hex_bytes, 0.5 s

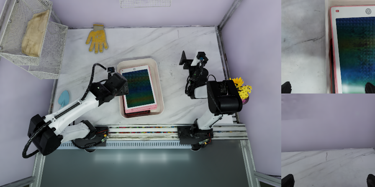R 288 757 481, 0 -1 100, 100 6 0, 95. L -143 792 284, 4 88 47, 99 -9 9, 96. Camera 911, -1 95 30, 100 1 0

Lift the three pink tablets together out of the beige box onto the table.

80080080080080080001078383983C8117C07EA000
